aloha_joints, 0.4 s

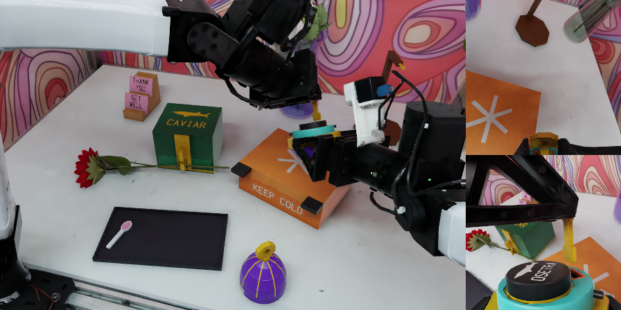R joints 17 49 20 12 -32 5, 262 -135 191, 63 74 -23, 70 -67 -25, 80. L joints -59 102 92 -29 -16 -49, 309 -108 244, 63 -48 -61, -20 -86 47, 19. Camera -243 -130 566, 74 20 -64, 26 -97 0
[-1.036, 1.787, 1.610, -0.504, -0.286, -0.847, 0.21, 0.300, 0.859, 0.357, 0.211, -0.554, 0.094, 0.87]

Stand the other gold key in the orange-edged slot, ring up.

[-1.032, 1.783, 1.588, -0.475, -0.273, -0.839, 0.00, 0.300, 0.863, 0.358, 0.206, -0.553, 0.094, 0.43]
